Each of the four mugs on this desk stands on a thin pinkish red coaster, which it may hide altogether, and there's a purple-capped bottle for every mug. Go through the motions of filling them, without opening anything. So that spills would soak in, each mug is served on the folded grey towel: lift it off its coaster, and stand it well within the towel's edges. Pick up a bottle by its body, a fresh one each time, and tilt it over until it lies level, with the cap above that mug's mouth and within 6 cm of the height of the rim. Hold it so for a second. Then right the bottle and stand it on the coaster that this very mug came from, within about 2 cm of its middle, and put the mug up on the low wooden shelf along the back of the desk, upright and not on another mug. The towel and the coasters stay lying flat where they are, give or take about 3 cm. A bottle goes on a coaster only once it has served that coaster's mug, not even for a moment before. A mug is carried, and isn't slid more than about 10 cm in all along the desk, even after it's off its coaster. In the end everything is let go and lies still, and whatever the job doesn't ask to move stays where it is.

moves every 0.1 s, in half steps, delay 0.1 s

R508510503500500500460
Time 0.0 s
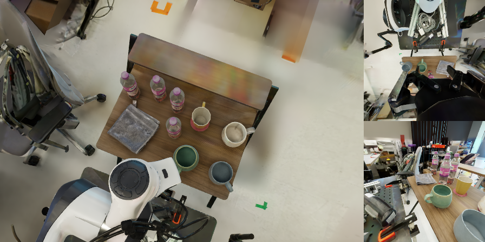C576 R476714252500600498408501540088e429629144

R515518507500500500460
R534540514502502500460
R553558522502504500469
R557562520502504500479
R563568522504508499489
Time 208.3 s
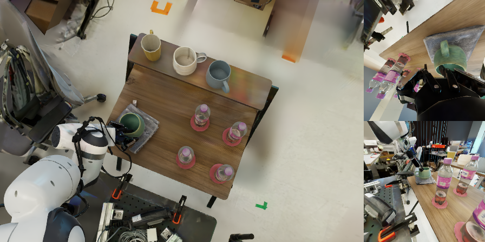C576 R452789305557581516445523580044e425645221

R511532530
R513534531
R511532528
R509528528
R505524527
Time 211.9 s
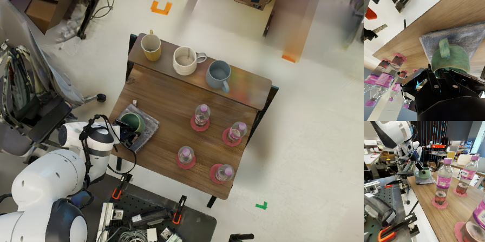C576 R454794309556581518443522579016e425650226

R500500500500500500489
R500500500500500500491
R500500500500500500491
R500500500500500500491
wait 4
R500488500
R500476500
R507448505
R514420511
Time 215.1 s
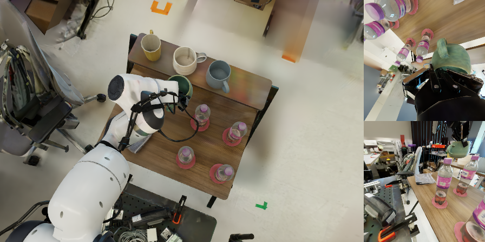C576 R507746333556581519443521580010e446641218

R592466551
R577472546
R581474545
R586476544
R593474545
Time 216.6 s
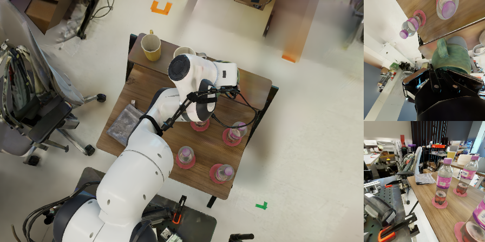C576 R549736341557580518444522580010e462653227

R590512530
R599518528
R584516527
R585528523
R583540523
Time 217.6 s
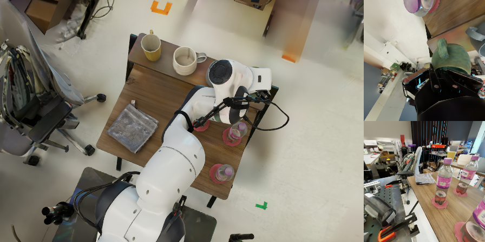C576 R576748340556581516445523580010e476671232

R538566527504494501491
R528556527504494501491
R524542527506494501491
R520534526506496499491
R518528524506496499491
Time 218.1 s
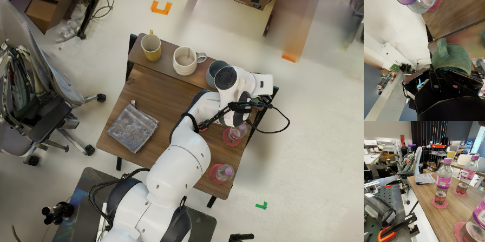C576 R580759340556581515444524580010e480680234

R516524521506496499491
R515522519506496499491
R515522519506498499491
R515516517
R517516517
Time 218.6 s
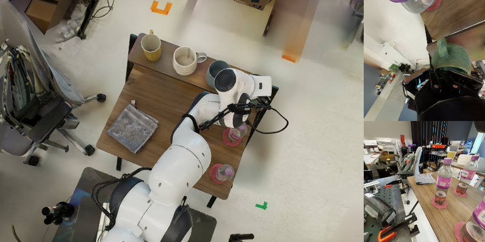C576 R580764341556581516443524579010e480683235

R517518517506498499491
R517514517506498499491
R518510515506498499491
R516506515506498499491
R515502517506498499491
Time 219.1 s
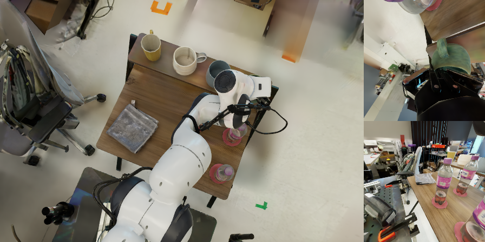C576 R581766341556581516443524579010e481684235

R515502517
R516502515
R514502515
R510502510
R507502507
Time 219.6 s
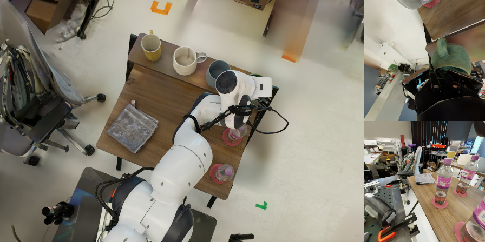C576 R582766342556581518443522579010e481686235

R501500504
hold
R498496502
R496498499
R496498497
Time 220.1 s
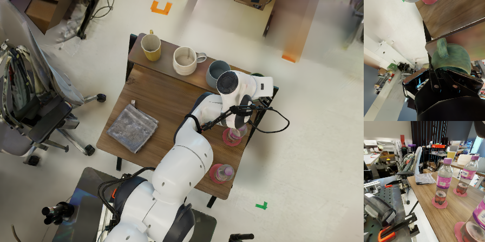C576 R583766343556581519443522579010e482688236

R496500497
R496502497
R496500497
R496500497
R496502497
R496500497
R496508497
R497516495
R497516495498502502535
R499514496498502502535
R498508498500502500534
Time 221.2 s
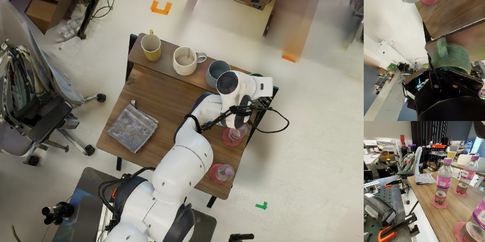C576 R583767343556581519442522579016e482688236

R499508496498502502524
R493498493498502502514
R488486490498502502505
R470466484
R453448477
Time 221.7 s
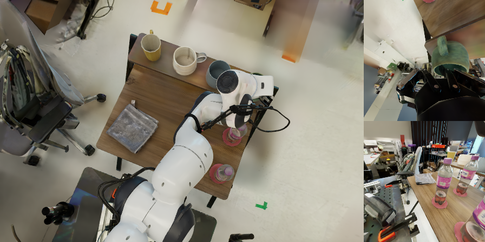C576 R583765344556580520443521579044e482688236

R437428468
R426414458495502503500
R432416451493504503500
R439426444494506501500
R453454443492506501500
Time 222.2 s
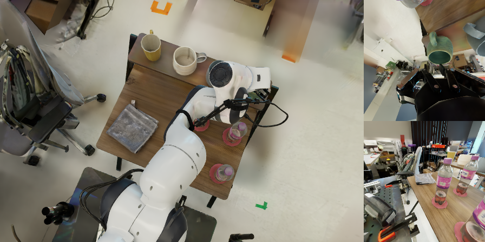C576 R575748346556580523441519578044e476674233

R465478445492506501500
R476500451492508501500
R485514457492508501500
R490518464492508499500
R494518466494508499500
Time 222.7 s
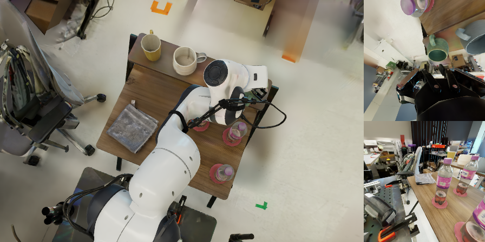C576 R570741343555581522440519578044e473665230

R495514471494508499500
R495512471494508499500
R494508477496506499500
R495504483
R496500491
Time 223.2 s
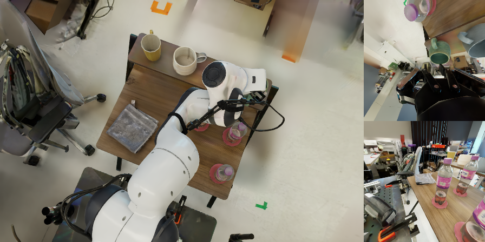C576 R570743339556581519442521579044e472663230

R499500496
hold
hold
R501500504
R503500505
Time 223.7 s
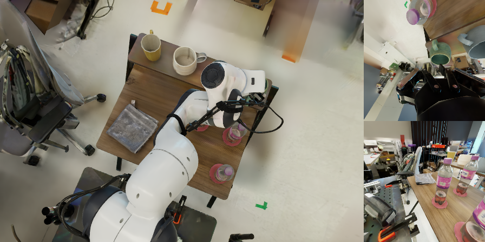C576 R569743338556581518443521579044e471662229

R503500505
R503500505
R503500505
R503500505
R503500505
R503500505
R503500505
R503500505
R503500505
R503500505
R501500504
R501502504
R501504504
R502504502
R502504502
R502502502
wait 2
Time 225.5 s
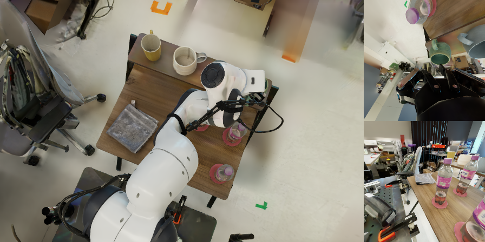C576 R569743339556581518443522579044e471662230

hold
hold
hold
hold
hold
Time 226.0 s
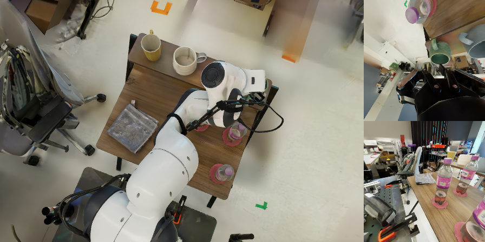C576 R569743339556581518443522579044e471663230

hold
hold
hold
hold
hold
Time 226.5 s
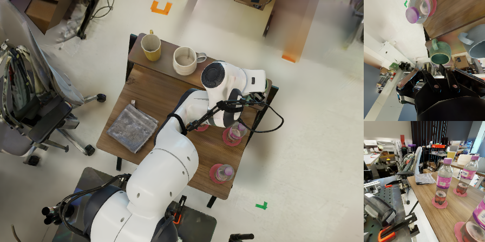C576 R569743339556581518443522579044e471663230

done
